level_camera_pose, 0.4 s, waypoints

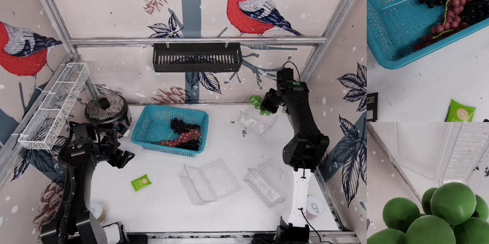R 388 704 683, -11 86 49, -44 40 -80, 29. L -240 689 421, 42 73 54, 79 0 -61, 79. Camera 885, -1 77 64, 100 1 0
R597676421489586549456540420029 L440672355542573554579500439079

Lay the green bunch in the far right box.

R598675422487585550454540420004
